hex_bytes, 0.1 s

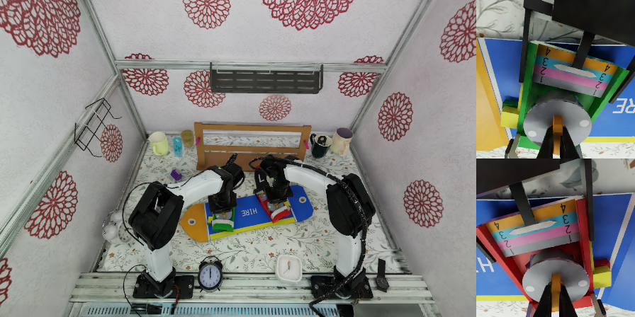R 167 819 447, 2 100 -1, 98 -2 22, 8. L -51 813 401, 1 100 0, 98 -1 21, 8. Camera 876, 1 77 64, 100 -1 0

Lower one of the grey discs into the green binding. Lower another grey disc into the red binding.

800800800800800800FFF800800800800800800FFF
